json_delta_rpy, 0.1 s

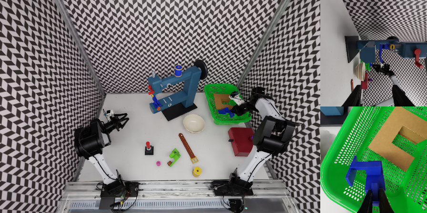R 434 -410 138, 44 23 -87, 47 -88 1, 12. L 385 298 154, 60 -80 0, -1 0 100, 45. Camera -120 72 884, 63 1 -78, -1 -100 -2

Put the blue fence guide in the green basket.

{"right": {"position": {"x": -0.2, "y": 0.3, "z": -0.5}, "grip": 0.00}, "left": {"grip": 0.50}}
